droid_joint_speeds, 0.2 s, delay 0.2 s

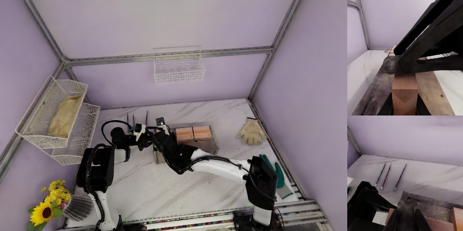R joints 56 110 88 -6 36 20, 379 101 230, 88 27 -40, 28 -96 -3, 22. L joints -3 118 54 69 85 -5, 383 120 176, 4 -100 0, -100 -4 -1, 21. Camera -50 55 882, 63 -4 -78, -8 -100 -2

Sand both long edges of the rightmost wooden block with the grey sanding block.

[-0.12, -0.21, -0.24, 0.08, -0.12, -0.08, 1.00, 0.00, 0.00, 0.00, 0.00, 0.00, -0.01, 1.00]
